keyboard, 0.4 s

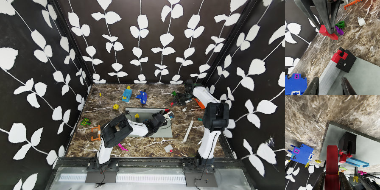R 249 755 530, -57 82 8, 21 24 -95, 19. L 164 773 447, 48 38 79, 53 60 -60, 33. Camera 883, 1 77 63, 100 -1 0

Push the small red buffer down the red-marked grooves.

R> a3 f3 s17 k10 e6 j7 x19 L> d1 f1 s1
